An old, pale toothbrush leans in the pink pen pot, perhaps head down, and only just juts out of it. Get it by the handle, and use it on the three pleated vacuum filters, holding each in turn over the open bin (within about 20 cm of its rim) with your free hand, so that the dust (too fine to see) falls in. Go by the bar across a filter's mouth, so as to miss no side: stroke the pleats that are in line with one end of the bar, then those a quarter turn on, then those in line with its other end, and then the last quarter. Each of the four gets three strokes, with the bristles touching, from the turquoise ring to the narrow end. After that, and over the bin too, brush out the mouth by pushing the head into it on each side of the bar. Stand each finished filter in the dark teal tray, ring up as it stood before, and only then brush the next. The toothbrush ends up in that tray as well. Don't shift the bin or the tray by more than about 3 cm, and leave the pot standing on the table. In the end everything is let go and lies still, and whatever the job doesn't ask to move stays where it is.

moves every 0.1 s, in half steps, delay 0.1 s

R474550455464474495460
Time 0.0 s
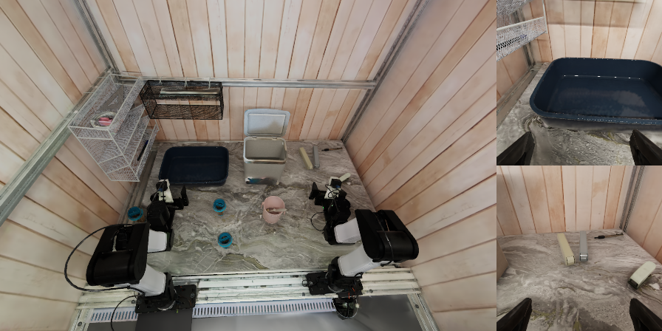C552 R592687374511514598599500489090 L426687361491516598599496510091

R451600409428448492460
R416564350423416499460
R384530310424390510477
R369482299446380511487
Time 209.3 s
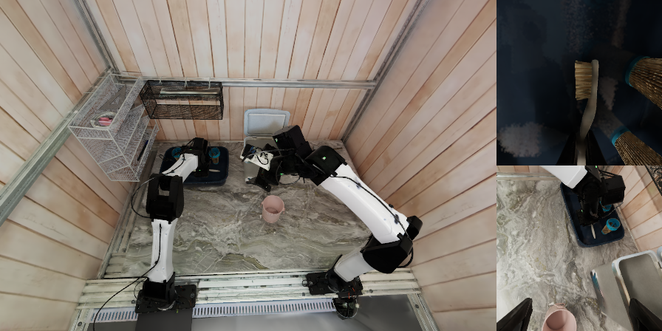C552 R507636354438568539528472592089 L450709406499591541497459591011

hold
hold
hold
hold
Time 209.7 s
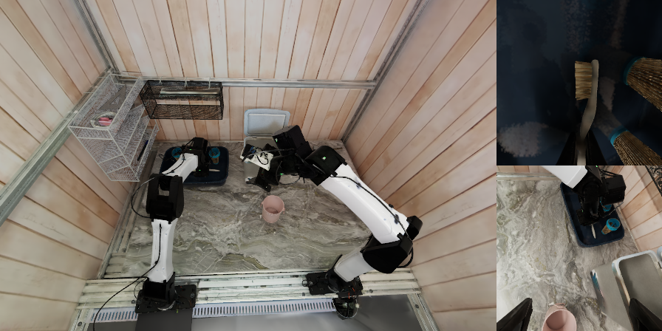C552 R507636354438568539528472592089 L450709406499591541497459591011

hold
L502500501500500500518
L502500501500500500518
L502500501500500500515
L501504498
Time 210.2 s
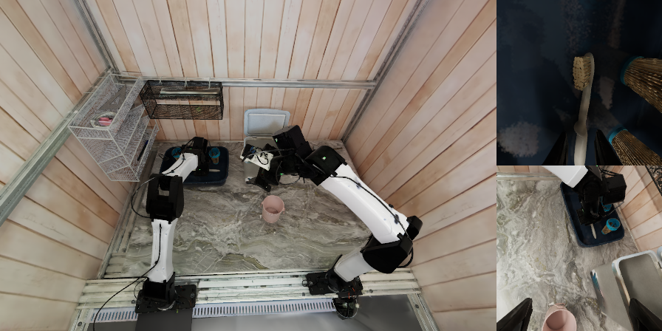C552 R507636354438568539528472592089 L450708406499591541497459591027

L501506496
L501506496
L506478482
L512450469500502500500
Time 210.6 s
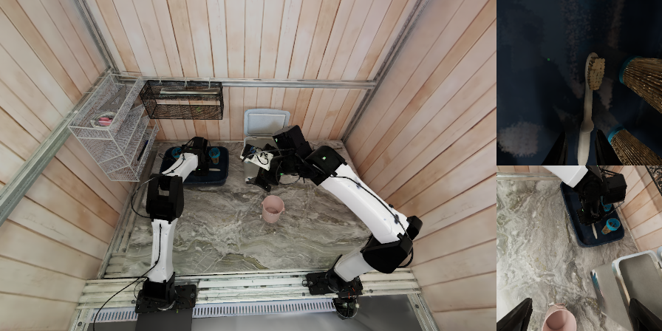C552 R507636354438568539528472592089 L450708407499591541497459591028

L507418432493502502500
L500382402488500503500
L488340397493498502500
L480324401
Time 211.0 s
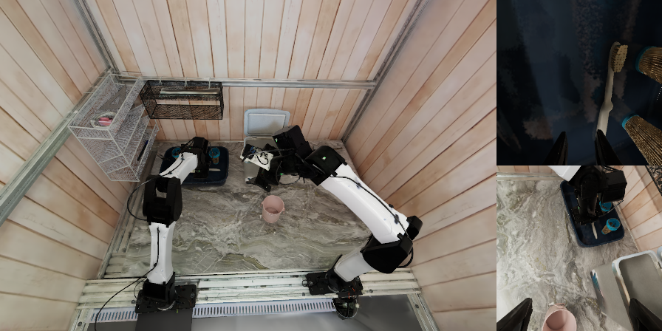C552 R507636354438568539528472592089 L451701398499593536499464593028

L481344423504498498540
L485370443507498498540
L494428472506498499540
L498466493507498498523
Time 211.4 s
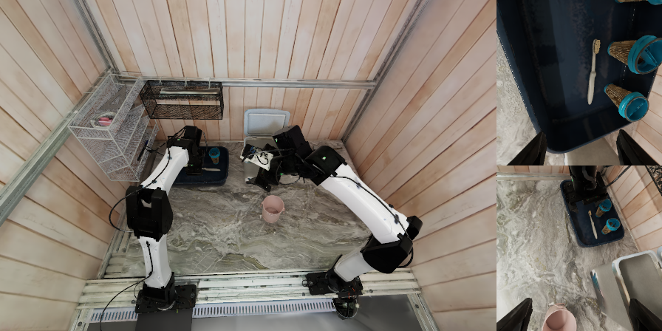C552 R507636354438568539528472592089 L450679389499592539498461592072

L498482499504498498513
L497482498
L500482497
L498482499
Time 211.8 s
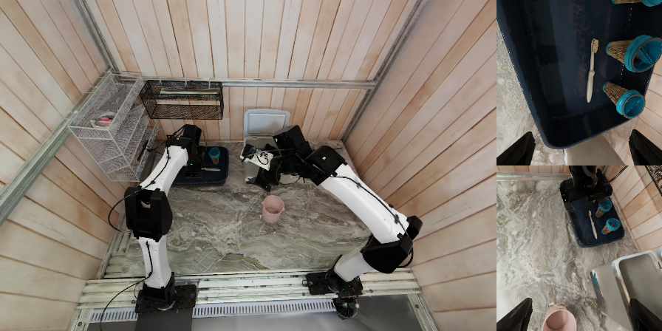C552 R507635354438568539528472592089 L450678389499592539498461592090

L498482499
L497482498
L498482499
L500482497
L498482499
L500482497
L498484499
L498490499
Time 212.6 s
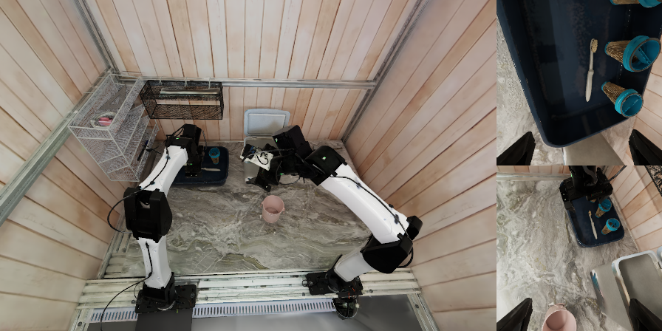C552 R506635354438568539528472592089 L450676388499592540497460592090

hold
hold
L500504500
hold
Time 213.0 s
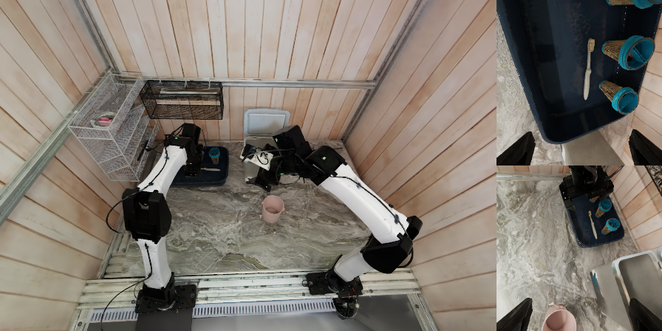C552 R506635354438568539528472592089 L450675388499591541497459591090

hold
hold
hold
hold
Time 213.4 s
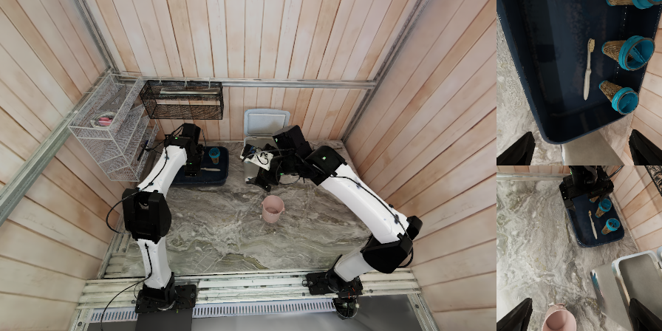C552 R506635354438568539528472592089 L450675388499591541497459591090

hold
hold
hold
hold
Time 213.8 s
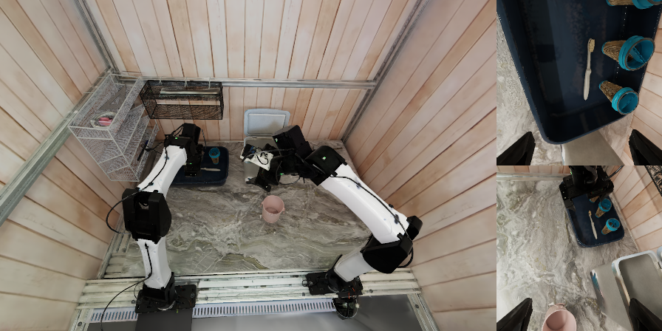C552 R506635354438568539528472592089 L450675388499591541497459591090

hold
hold
hold
hold
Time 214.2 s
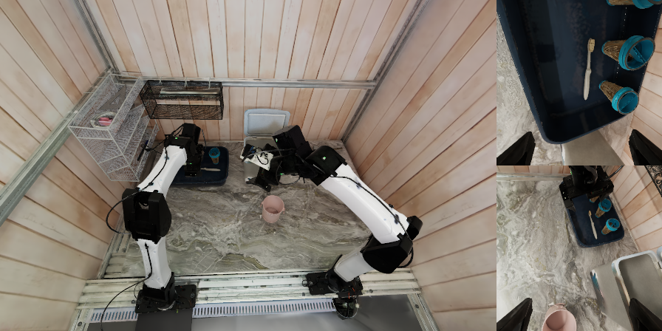C552 R507635354438568540528472592089 L450675388499591541497459591090

done
